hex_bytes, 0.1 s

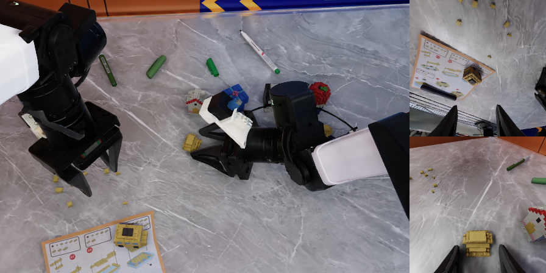R 10 688 429, -87 41 26, 30 2 95, 46. L -137 573 304, 21 96 -18, 63 1 77, 46. Camera 703, 2 84 54, 100 -2 0

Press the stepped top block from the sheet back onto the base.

83878C7688008008007C78008008008008008007C6
